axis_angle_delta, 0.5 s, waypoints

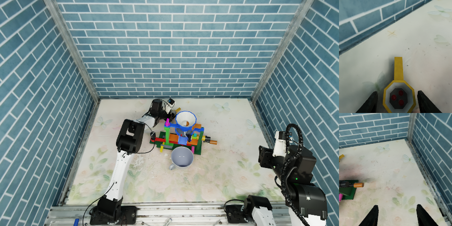R 187 -343 291, 83 -17 -52, -20 -98 0, 52. L 600 26 25, 57 -65 -50, -74 -67 2, 57. Camera -126 62 903, 64 -1 -77, -1 -100 1

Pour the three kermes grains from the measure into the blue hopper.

right position: -0.1 0.0 0.0; rotation: -0.73 0.56 -0.40 0.2; gripper: 5.2
left position: 0.0 0.0 -0.2; rotation: -0.74 -0.48 -0.47 0.1; gripper: 4.3
